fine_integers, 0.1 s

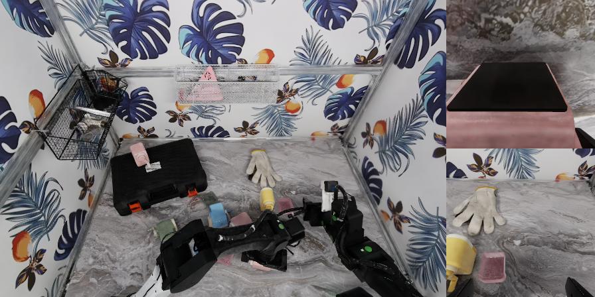R 298 -262 178, 89 0 -45, 1 -100 1, 80. L 157 -79 32, 0 1 -100, -24 -97 -1, 92. Camera -96 56 872, 67 -1 -74, -2 -100 0
29818,-26207,17813,26697,178,16478,7968,15737,-7857,3166,-31047,3819,74,9202

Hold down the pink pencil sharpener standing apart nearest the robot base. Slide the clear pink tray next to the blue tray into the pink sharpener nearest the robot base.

29039,-25251,17410,26740,2406,16215,7996,15774,-7797,6817,-31113,3882,-144,9229
